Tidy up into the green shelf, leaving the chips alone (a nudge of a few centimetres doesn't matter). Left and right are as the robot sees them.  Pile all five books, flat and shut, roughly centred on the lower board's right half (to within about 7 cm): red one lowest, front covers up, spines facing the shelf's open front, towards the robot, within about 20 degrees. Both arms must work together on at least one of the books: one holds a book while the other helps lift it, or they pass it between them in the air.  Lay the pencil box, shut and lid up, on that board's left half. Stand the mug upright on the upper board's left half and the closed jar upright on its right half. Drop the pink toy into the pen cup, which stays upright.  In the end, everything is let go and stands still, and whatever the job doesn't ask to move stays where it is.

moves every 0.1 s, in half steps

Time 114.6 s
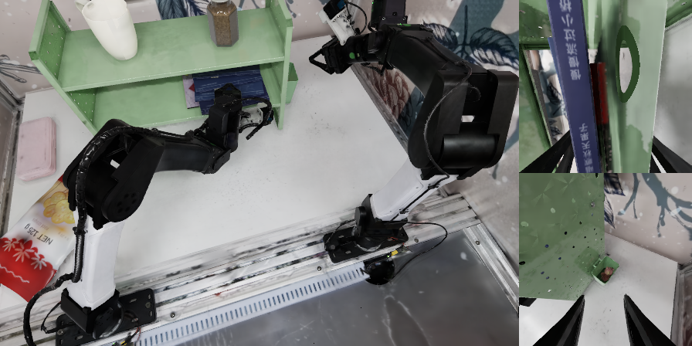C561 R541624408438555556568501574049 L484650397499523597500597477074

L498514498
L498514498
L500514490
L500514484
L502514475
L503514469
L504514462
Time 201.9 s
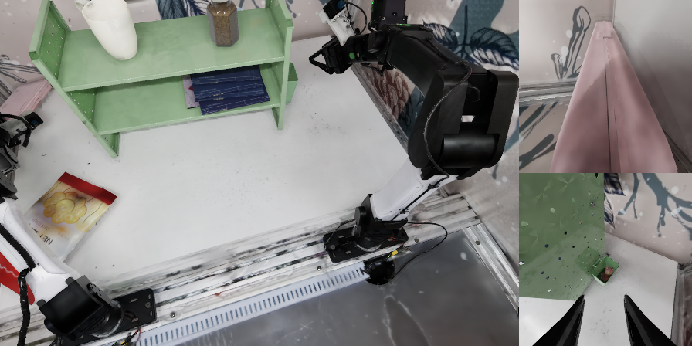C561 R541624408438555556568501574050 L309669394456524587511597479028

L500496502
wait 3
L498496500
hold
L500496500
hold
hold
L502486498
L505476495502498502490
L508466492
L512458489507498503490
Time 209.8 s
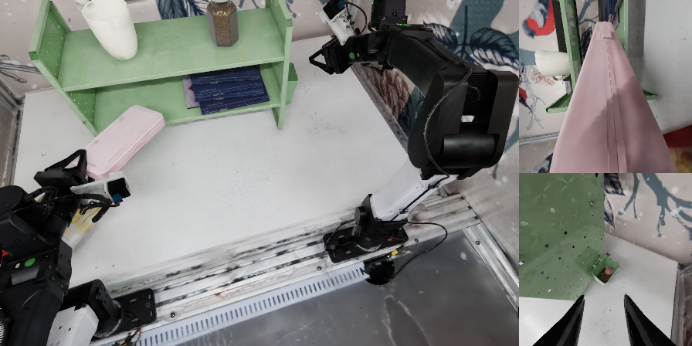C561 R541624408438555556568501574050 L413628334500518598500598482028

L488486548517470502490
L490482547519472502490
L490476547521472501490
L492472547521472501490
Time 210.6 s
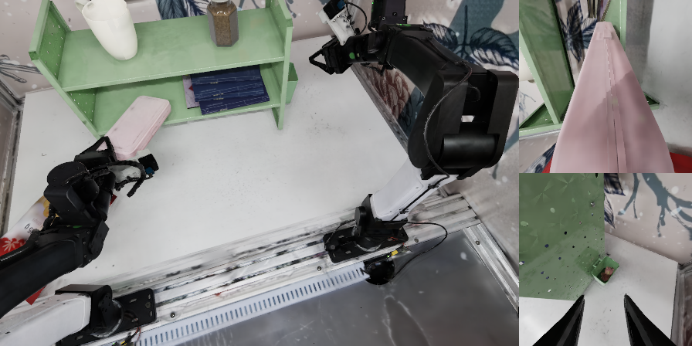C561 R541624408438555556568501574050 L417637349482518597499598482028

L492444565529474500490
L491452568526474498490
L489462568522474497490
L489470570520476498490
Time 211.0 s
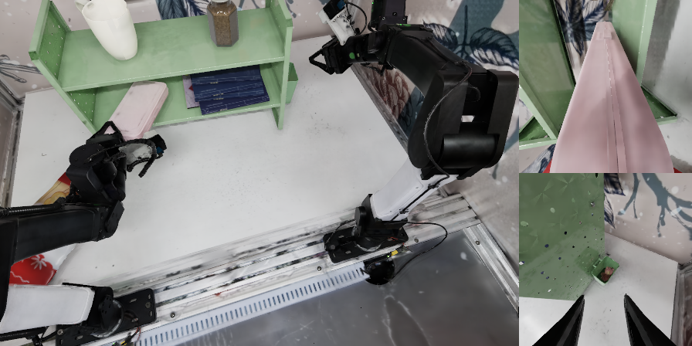C561 R541624408438555556568501574050 L417636360472513595499599486028

L489474570518476496490
L490480566516478496490
L491486561513478495490
L492496547509482494490
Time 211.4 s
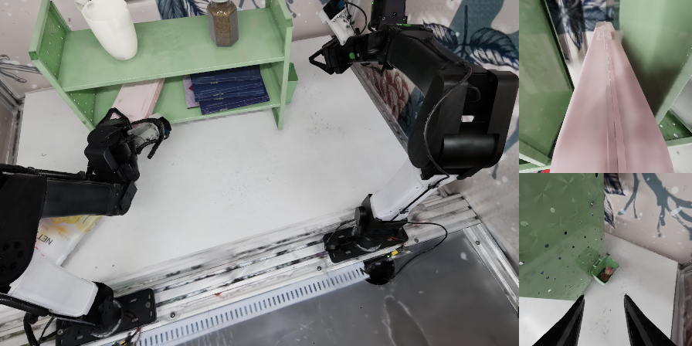C561 R541624408438555556568501574050 L416637370462511592500599488028

L492506537503486493490
L493508524503492493490
L495512522501494496490
L496510517
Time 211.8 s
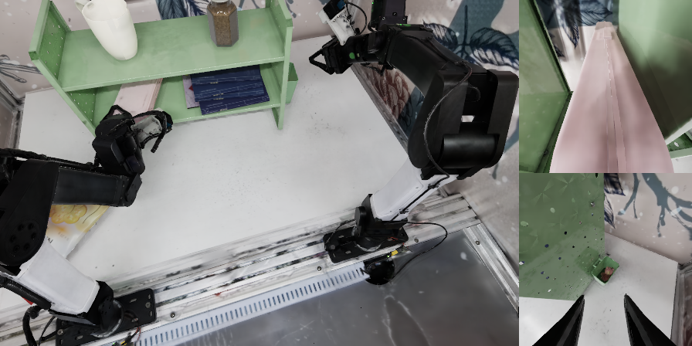C561 R541624408438555556568501574050 L415639374459512590502599488028

L497504513
L498496509
L497496507
L497498507
L497498507
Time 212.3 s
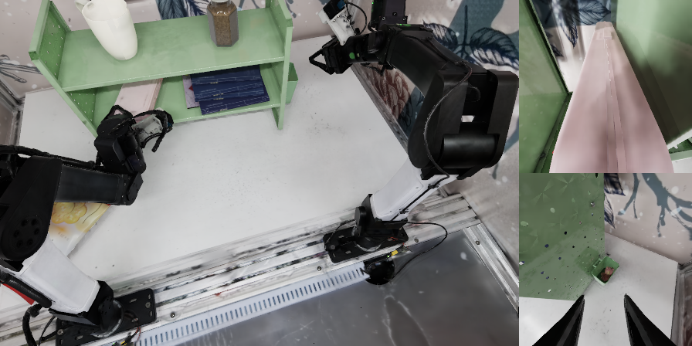C561 R541624408438555556568501574050 L415640375459512590503599488028

L499496506
L499496504
L500496502
L500496502
L500496500
L500496500
L500496500
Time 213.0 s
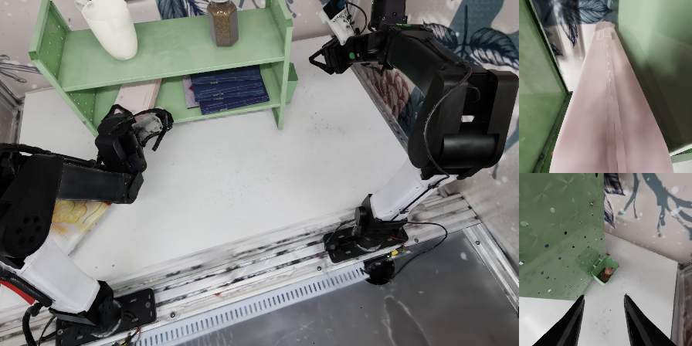C561 R541624408438555556568501574050 L415640375458512590503599488028

hold
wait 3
L500496502500500498490
L498492502497500497490
L498488502493500495516
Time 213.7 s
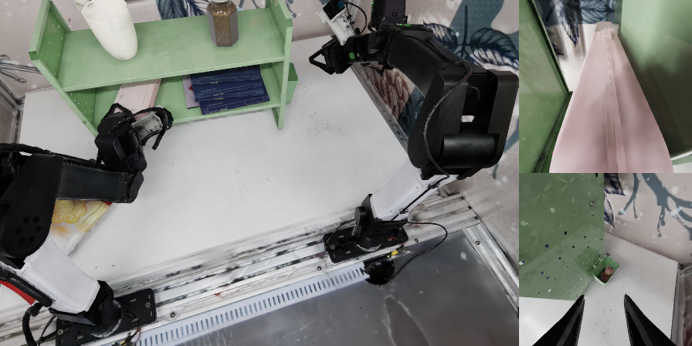C561 R541624408438555556568501574050 L415639376458512590505599489030

L498486502489502496516
L500486500487502495521
L500494498480502494509
L497510497473502492505
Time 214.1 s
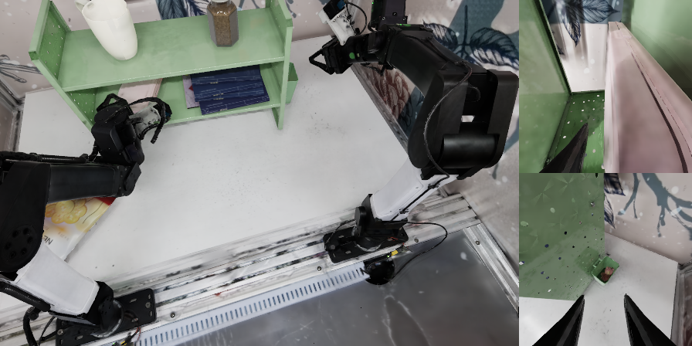C561 R541624408438555556568501574050 L415635377458515589508599487052

L497518495467502491500
L499522494465502490500
L500526492462504488500
L501528487462504488500
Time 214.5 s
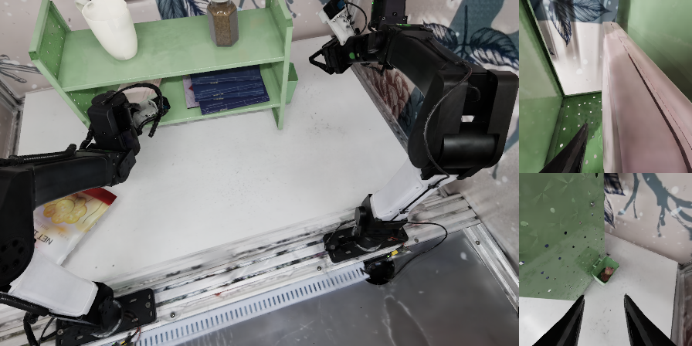C561 R541624408438555556568501574050 L414635378459527587513596476052

L500530484462504488500
L500528482462504488500
L502526481462504488500
L504522474467502489500
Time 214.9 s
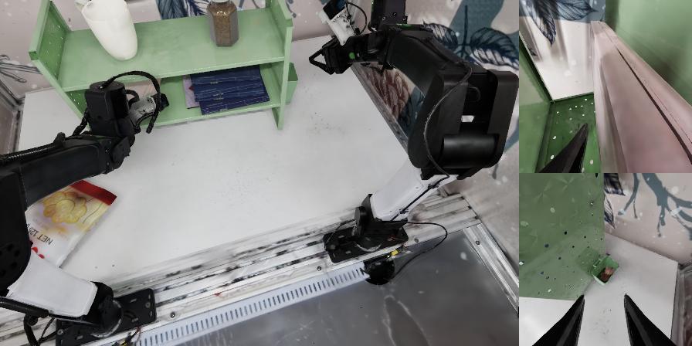C561 R541624408438555556568501574050 L414637378461540583518591464052

L507520466472502492500
L508520453476502495500
L510516446483504496500
L515514439487504497500
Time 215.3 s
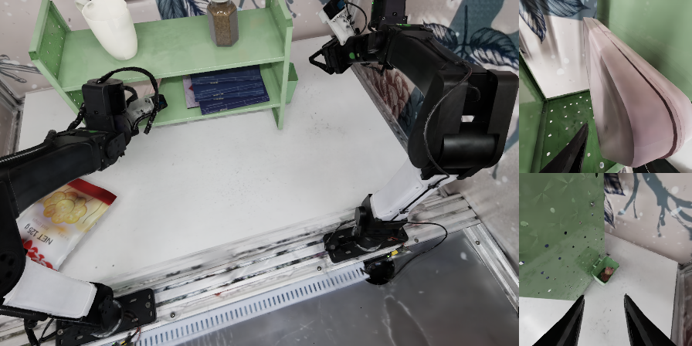C561 R541624408438555556568501574050 L414637375461546580521589459052

L521520430487504499500
L529518420488504501500
L533512410490504502500
L532492398497500505500
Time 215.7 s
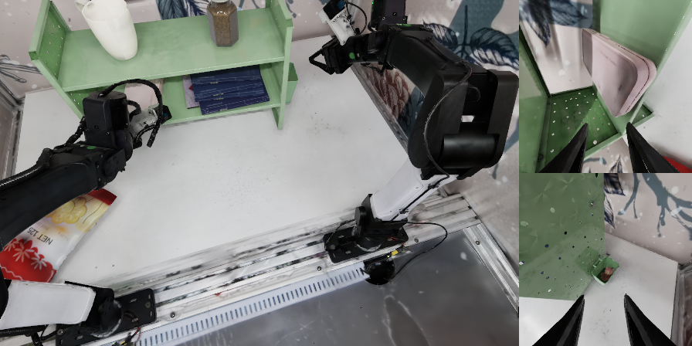C561 R541624408438555556568501574050 L420635365465546581521589459052

L534480390499498506500
L532472388498496509500
L526472389494496510500
L512488407488494509500
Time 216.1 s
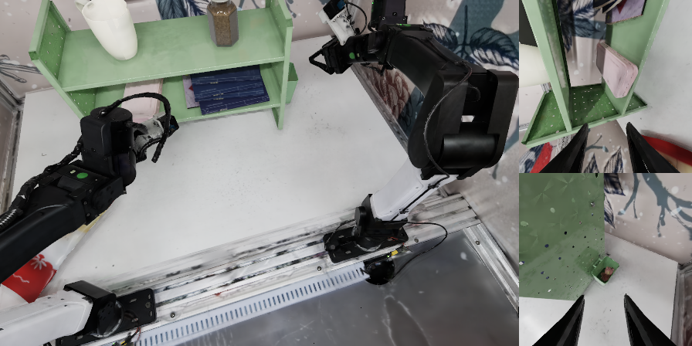C561 R541624408438555556568501574050 L428624351467539586521592467052

L499508422482492510500
L488526445478492511500
L486530464480494511500
L486520474486496509500
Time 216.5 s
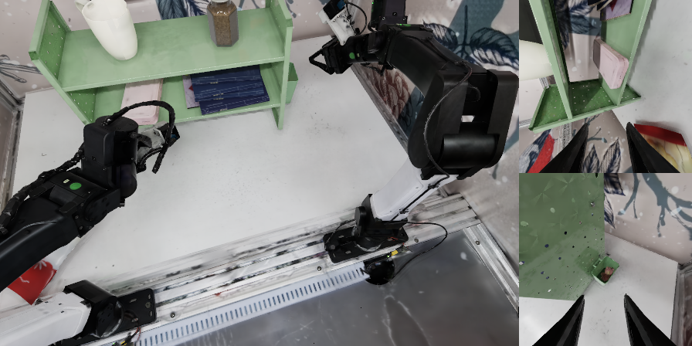C561 R541624408438555556568501574050 L429625345464542583520591463052

L489514480489498507500
L492510483491498506500
L494510483491500506500
L495508487493500506500
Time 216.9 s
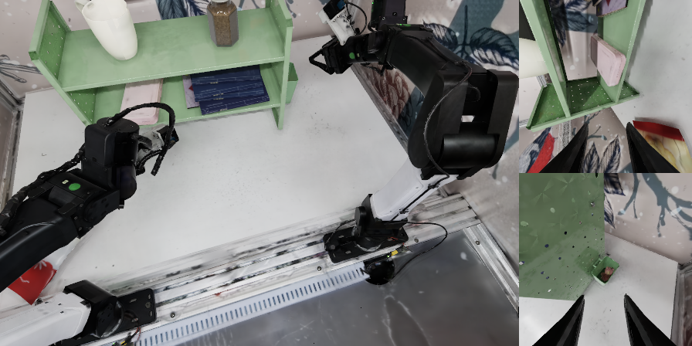C561 R541624408438555556568501574050 L428626344463543582519590461052

L498506490495500503500
L499506496
L500504498
hold
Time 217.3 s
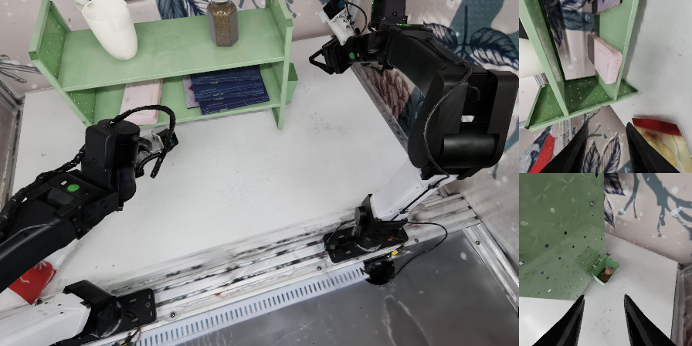C561 R541624408438555556568501574050 L428626343462545581518589459052

hold
hold
hold
hold
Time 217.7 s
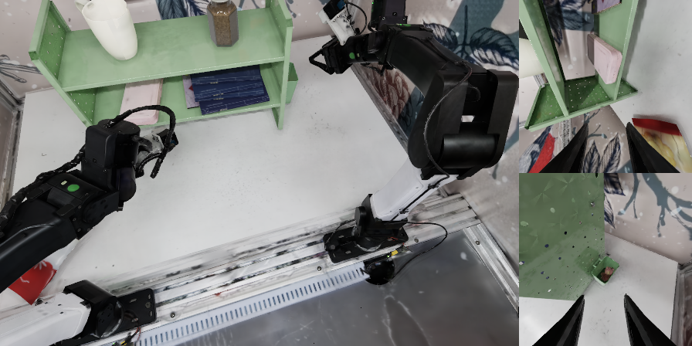C561 R541624408438555556568501574050 L428626343462545581518589459052

hold
hold
hold
hold
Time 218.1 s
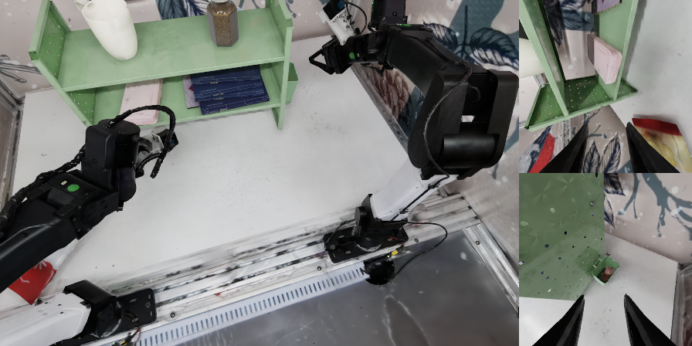C561 R541624408438555556568501574050 L428626343462545581518589459052

hold
hold
hold
hold
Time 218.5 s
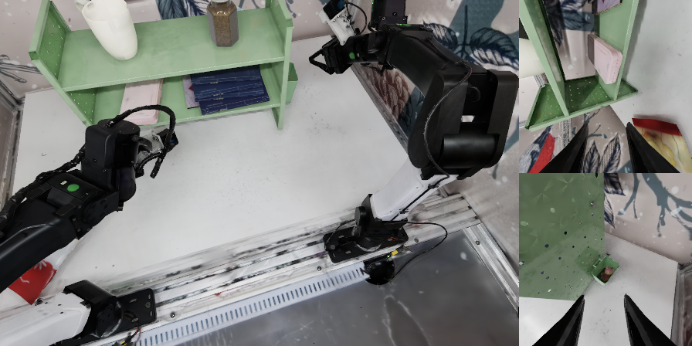C561 R541624408438555556568501574050 L428626343462545581518589459052

done
